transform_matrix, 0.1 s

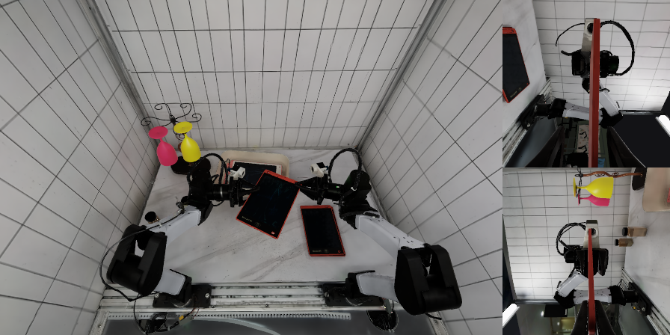R 293 -111 284, 22 98 -1, -1 -1 -100, 5. L 272 39 276, -2 -100 -1, 3 -1 100, 39. Camera -119 51 892, 63 0 -77, -1 -100 -1
right matrix: 0.976 -0.011 0.218 0.293 -0.218 -0.011 0.976 -0.111 -0.008 -1.000 -0.013 0.284; gripper: 0.005
left matrix: 0.999 0.030 -0.020 0.272 -0.019 -0.008 -1.000 0.039 -0.030 1.000 -0.008 0.276; gripper: 0.039

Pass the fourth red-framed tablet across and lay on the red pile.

right matrix: 0.974 -0.021 0.226 0.295 -0.227 -0.011 0.974 -0.111 -0.018 -1.000 -0.016 0.283; gripper: 0.000
left matrix: 1.000 0.009 -0.022 0.271 -0.022 -0.007 -1.000 0.038 -0.009 1.000 -0.007 0.280; gripper: 0.033
